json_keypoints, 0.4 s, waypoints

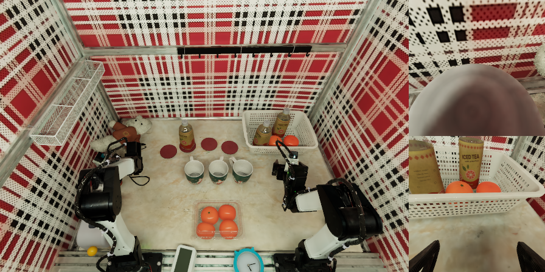R 387 -333 94, 91 -25 -34, -22 -97 12, 94. L 333 491 110, 8 91 -41, 100 -10 -2, 94. Camera -116 34 898, 64 2 -77, 1 -100 -2
{"right": {"points": [278.3, -303.4, 135.0, 399.6, -277.3, 87.3, 374.7, -388.2, 100.7]}, "left": {"points": [323.3, 382.1, 159.8, 389.2, 485.5, 108.6, 275.8, 496.4, 111.5]}}

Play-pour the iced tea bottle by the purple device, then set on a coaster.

{"right": {"points": [278.3, -303.4, 135.2, 399.7, -277.4, 87.6, 374.8, -388.3, 101.0]}, "left": {"points": [323.2, 381.8, 163.9, 360.7, 487.0, 113.1, 309.2, 492.5, 112.9]}}
